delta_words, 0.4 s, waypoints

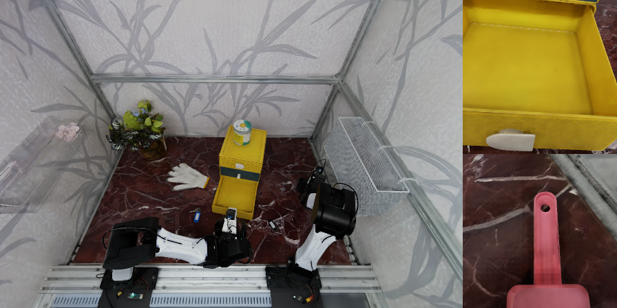R 404 862 522, 35 60 72, 90 0 -43, 76. L 19 805 315, 22 41 88, 97 -8 -21, 74. Camera 887, 1 77 64, 100 -1 0

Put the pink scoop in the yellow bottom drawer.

R right 7 down 6 away 11 tipaway 1 tipright 1 open 1 L left 17 down 28 near 4 tipnear 3 tipleft 5 open 1
